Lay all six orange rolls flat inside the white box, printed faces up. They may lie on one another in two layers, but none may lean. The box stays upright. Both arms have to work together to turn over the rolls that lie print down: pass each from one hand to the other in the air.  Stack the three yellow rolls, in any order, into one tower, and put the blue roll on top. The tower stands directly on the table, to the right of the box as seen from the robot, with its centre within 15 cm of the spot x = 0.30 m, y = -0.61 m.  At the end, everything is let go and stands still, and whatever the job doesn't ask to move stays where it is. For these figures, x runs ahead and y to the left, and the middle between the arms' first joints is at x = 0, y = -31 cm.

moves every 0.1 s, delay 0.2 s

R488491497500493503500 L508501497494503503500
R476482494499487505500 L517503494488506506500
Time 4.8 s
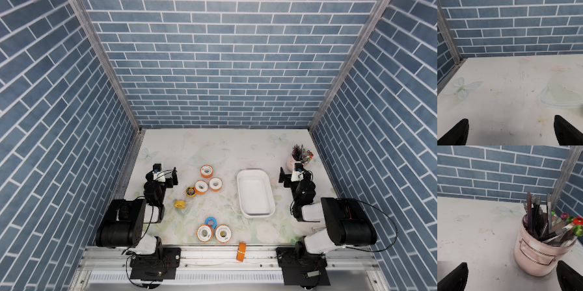C552 R595699374505518598599487497093 L435699369498518598600500502093

R474479494500486506500 L517500494488506507500
R469478493499483507500 L520501494486507508500
R463483493495480509500 L519511492481506510500
R466486494495482508500 L517514492482505509500
R464481494496481509500 L518512490481506511500
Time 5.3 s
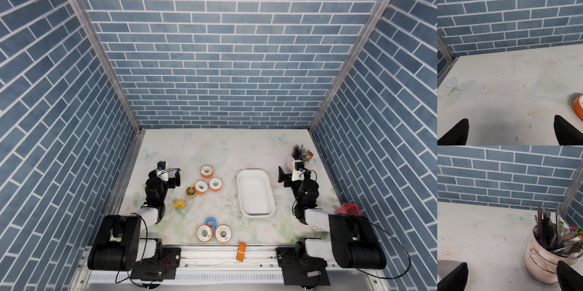C552 R589692371493516598599491509093 L441697367504528596600505494093

R462483493496480509500 L519512488479507512500
R459485491495479509500 L524509487477508513500
R457485490497479509500 L525507486477509514500
R457490490497480509500 L524510483475508515500
R457493490497480509500 L522513481474508515500
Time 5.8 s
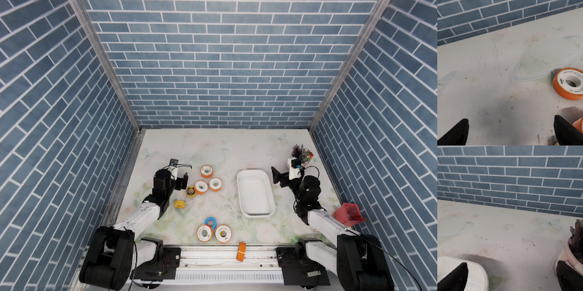C552 R577686369471518594596499529093 L450699365510547587597513482093

R458493490498481509500 L521515480473508515500
R458491491499481509500 L520516480473508516500
R459490491500481509500 L519515479474508516500
R459487492502481510500 L520512479475509516500
R459483492503481510500 L519510479475509516500
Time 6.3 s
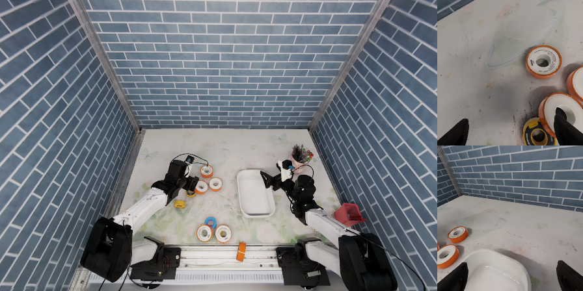C552 R560686364446519582584511553093 L464701361512574567590519462093

R458482492504481510500 L519509479475509515500
R459481492504481510500 L518508478475509515500
R459483492504482511500 L518508477475509516500
R460487492504482511500 L510506479480507513500
R463488492504483510500 L502505482486504510500
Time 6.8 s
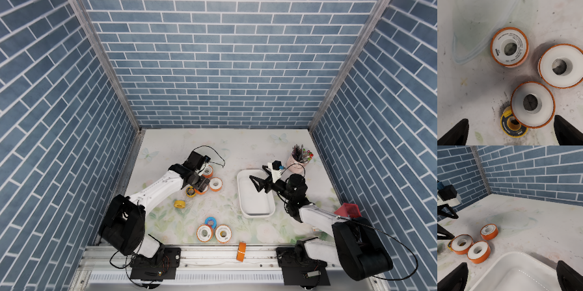C552 R545687360427516567569521570093 L476703357507591542581519444093

R472485495505487509500 L494503484490502507500
R476483496506489508500 L493501490494501505500
R479483496506490508500 L496500495496500503500
R480487496505490507500 L497499496498500502500
R483489497504491506500 L498499498
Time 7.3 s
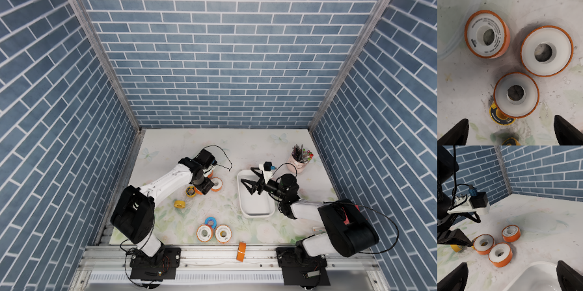C552 R534688357416510553554527580093 L479704353502596528576517438093

R485488497504493505500 L498499499
R487488498504494505500
R487490497504494505500
R488493498503494504500
R488493498502494504500
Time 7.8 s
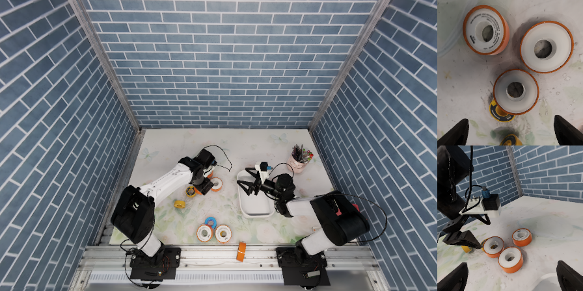C552 R529688355411505546545528585093 L479704352501596527576517437093

R491491499503496503500
R494490500503497503500
R496492501503498502500
R496493501502498502500
R496494501
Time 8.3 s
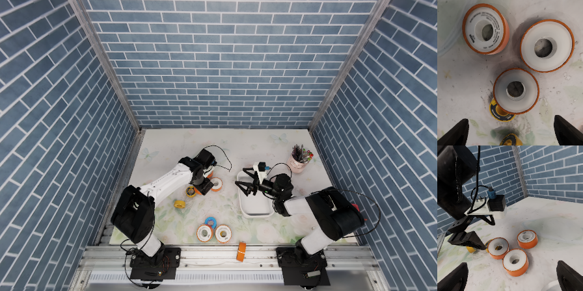C552 R526688355409503542541529586093 L479704352500596527576517437093

R497494501
R497495501
R498497500
hold
hold
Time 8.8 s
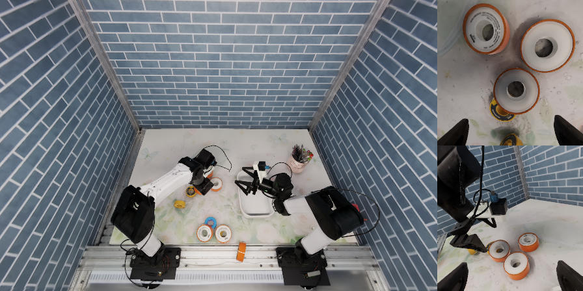C552 R526686355409501541540528587093 L479704352500596527576517437093

hold
hold
L502515503
L503529506500500498500
L503543507500500497500
L500538504
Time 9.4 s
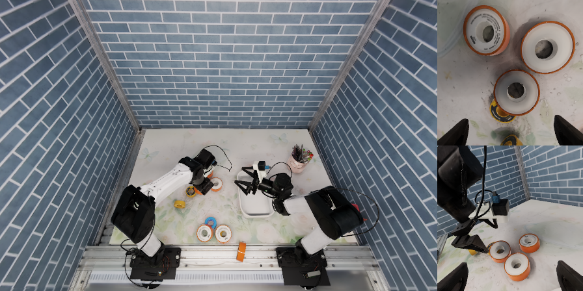C552 R525686355409501541539528588093 L479705353500596528576518437093

L500529504
L503521506502500497500
L502517504501500497500
L500516500
L499511498
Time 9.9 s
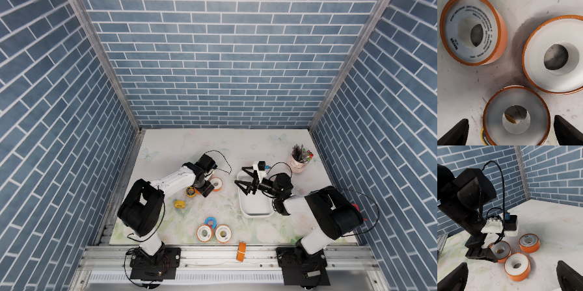C552 R525686355409501541539528588093 L479717355501596528576518437093

L499507497
L498507495
L497507494
L497506495
L499504497
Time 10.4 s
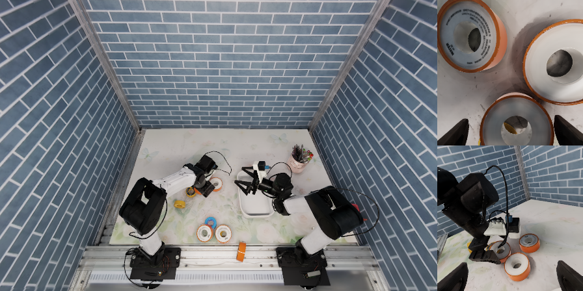C552 R525686355409501541539528588093 L480718356502595530576518437093

hold
hold
hold
hold
L500500499500500500460
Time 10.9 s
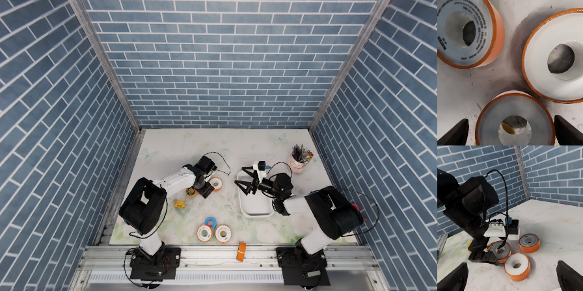C552 R525686355409501541539528588093 L479720355502596528576516437093

L500500499500500500460
L500500500500500500460
L499500500500500500460
L499500500500500500460
L499500500500500500460
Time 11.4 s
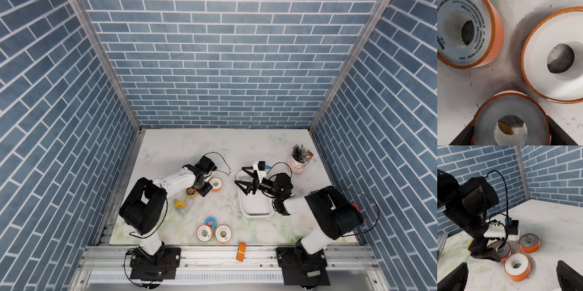C552 R525686355409501541539528588093 L479720355502596528576516437070

L502481500496496495490
L505463500491493489490
L508455500488490484490
L512454501487487480490
L513462494484487480490
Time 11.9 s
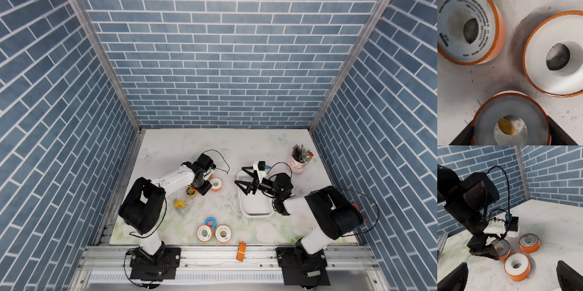C552 R525686355409501541539528588093 L479716356506597523579510439070

L514466490482487479490
L516467491482487479490
L516469492482487479490
L516470492481487479490
L516468493481487478490
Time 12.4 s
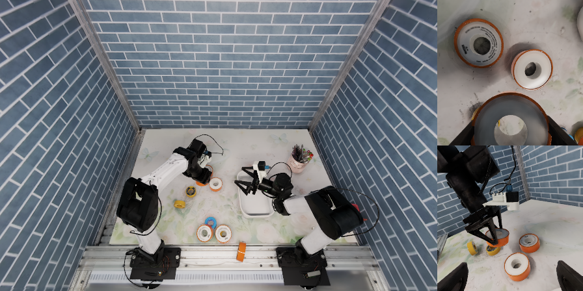C552 R525686355409501541539528588093 L482704358525596513586484452070

L517466493481487478490
L518466494482487477490
L521466494481487477490
L522466495481487477490
L526468497481487477490
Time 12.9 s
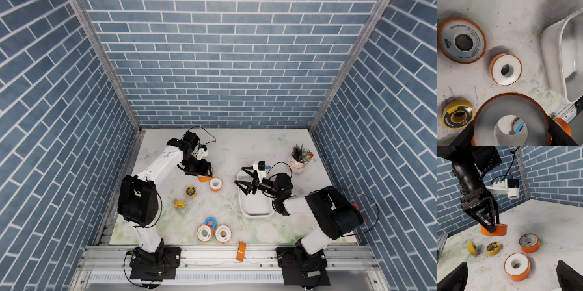C552 R525686355409501541539528588093 L486694358546589501585456472070

L528470497482486477490
L531472499482486476490
L533473502483486476490
L534476503483486476490
L535478502482487476490
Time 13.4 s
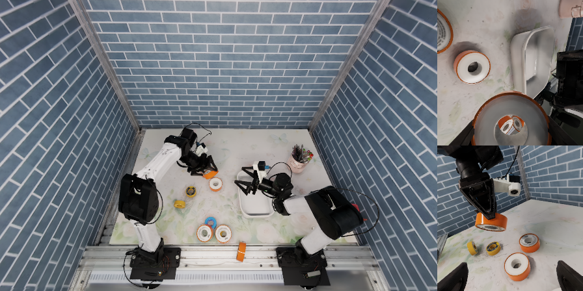C552 R525686355409501541539528588093 L493687357567574495574433496070

L535482502483487475490
L536483503485488475490
L534485503487489476490
L530479506492490477490
L525475507496491478490
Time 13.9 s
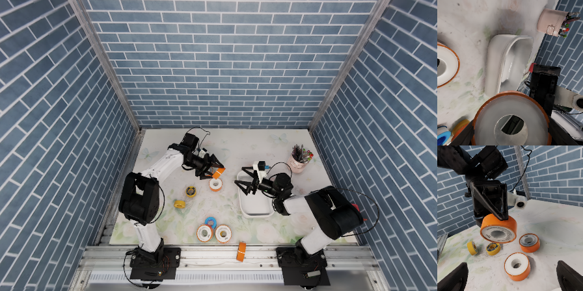C552 R525686355409501541539528588093 L503689359584554495553421530070

L519471507500495483490
L517471506501496485490
L516472505502498486490
L515479500500498487490
L515481499500498487490
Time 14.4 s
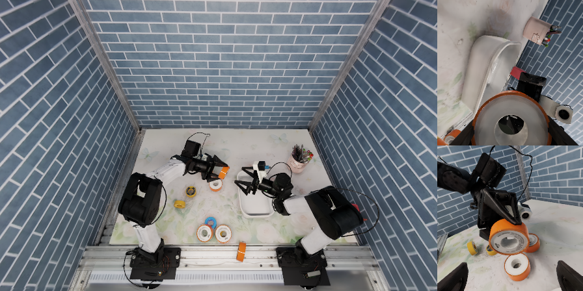C552 R525686355409501541539528588093 L509691361592540502535417544070

L515480500500498487490
L513480501501499488490
L511478502503500490490
L509479501504501493490
L507482499503502495490
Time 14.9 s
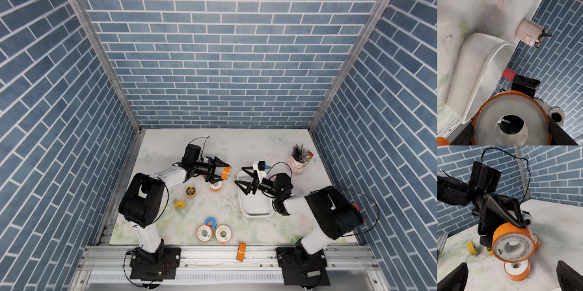C552 R525686355409501541539528588093 L512691361595531506524417550070

L507485497503503496490
L506486497503503496490
L506487497503503496490
L505488497503503497490
L503490498502502498490
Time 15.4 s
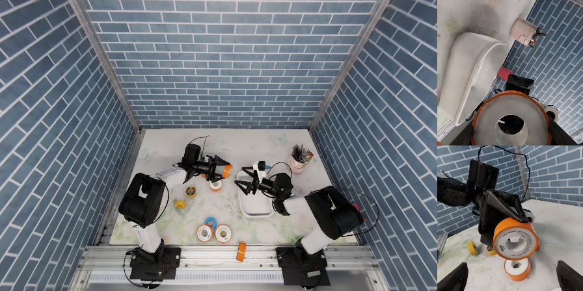C552 R525686355409501541539528588093 L513689362596528507521416550070

L501492499
L501493500
L500493501
L500494501
L500494501
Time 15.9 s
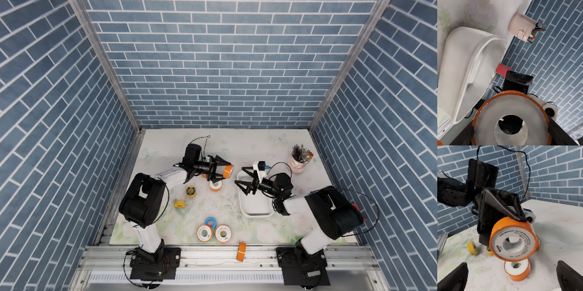C552 R525686355409501541539528588093 L514688361596526505520415549070

L500496502
L500498502
hold
hold
hold
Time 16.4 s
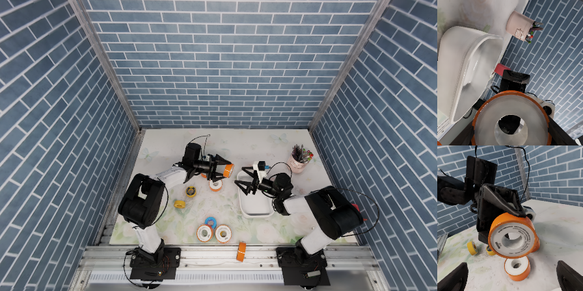C552 R525686355409501541539528588093 L514687361597525505520414547070

hold
R491500505
R483500509
R478500512501500501500
R481498514
R487498513501502502500
R490494512502503502500
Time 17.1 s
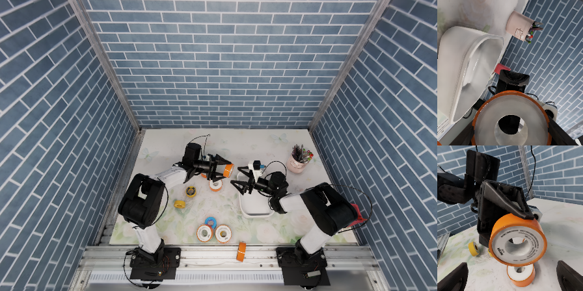C552 R520688356407502538537529588093 L514686361597525505520414547070

R491492511503502502500
R492492510503502502500
R492493510502502502500
R492494509502502502500
R493494508502502502500
